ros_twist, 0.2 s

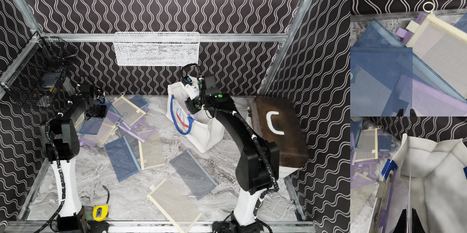R 479 -122 237, 63 37 -68, 59 -80 12, 8. L 556 334 52, 42 -10 -90, -13 -99 5, 10. Camera -129 -55 885, 63 0 -78, 0 -100 0

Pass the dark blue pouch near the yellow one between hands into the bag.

right_twist: {linear: {x: 0.002, y: 0.001, z: 0.009}, angular: {x: 0.00, y: 0.00, z: 0.00}}
right_gripper: {position: 0.025}
left_twist: {linear: {x: -0.029, y: -0.002, z: 0.146}, angular: {x: -0.01, y: -0.04, z: -0.01}}
left_gripper: {position: 0.000}
